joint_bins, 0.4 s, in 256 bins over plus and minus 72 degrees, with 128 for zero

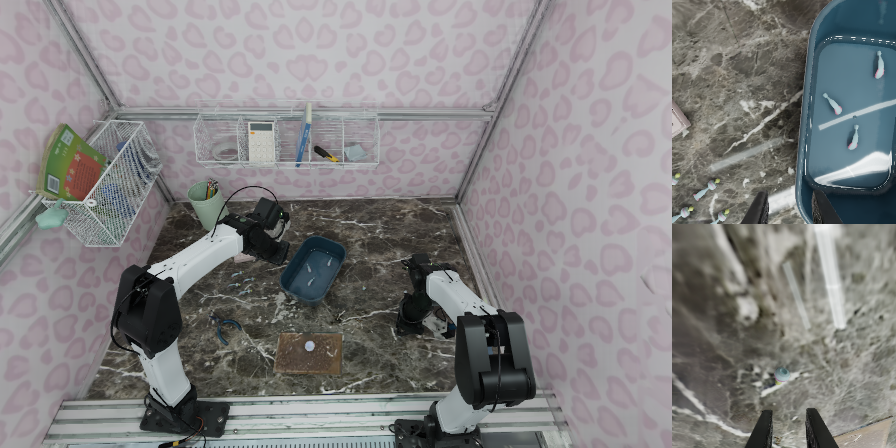R joints 8 94 59 -60 -14 114, 242 -228 45, -13 21 -97, -95 26 19, 22. L joints -22 107 89 -50 0 -7, 404 136 123, 34 -15 -93, -28 -96 5, 29. Camera -91 -70 877, 64 5 -76, 7 -100 0

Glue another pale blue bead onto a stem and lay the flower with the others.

128 128 128 128 128 128 63 110 154 157 117 104 79 80
